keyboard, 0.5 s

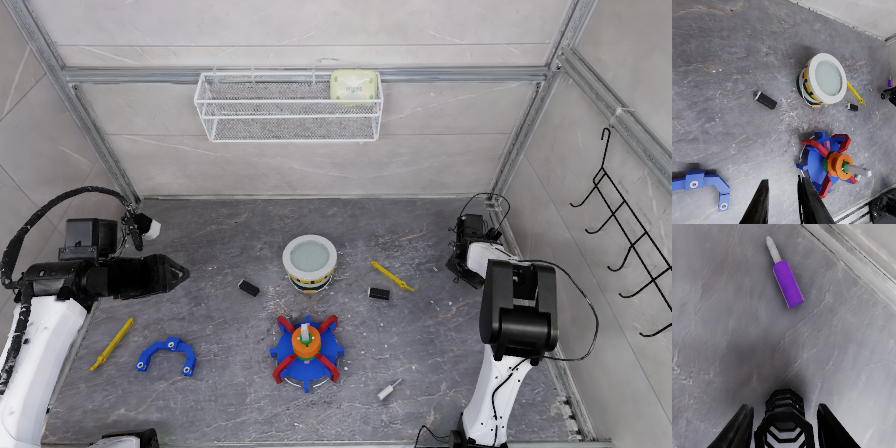R 362 858 566, 35 87 35, 71 0 -70, 46. L -309 637 413, 41 74 54, 89 -45 -7, 19. Camera 885, 0 76 65, 100 0 0

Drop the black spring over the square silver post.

R> f1 e1 x7 L> x1
